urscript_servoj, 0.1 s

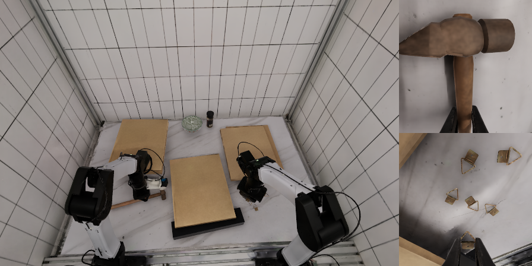R joints 23 95 62 -58 -1 57, 252 -200 68, -2 0 -100, -56 -83 2, 20. L joints -8 106 61 -53 4 65, 268 255 15, -15 -5 -99, -94 -29 16, 15. Camera -113 1 919, 65 1 -76, 2 -100 0
servoj([0.3993, 1.6525, 1.0746, -1.0173, -0.0110, 0.9867]) # right
rq_move(201) # right
servoj([-0.1365, 1.8466, 1.0608, -0.9318, 0.0628, 1.1265]) # left
rq_move(213) # left

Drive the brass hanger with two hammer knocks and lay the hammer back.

servoj([0.5077, 1.6142, 1.1261, -1.0861, -0.0142, 1.0763]) # right
rq_move(218) # right
rq_move(255) # left
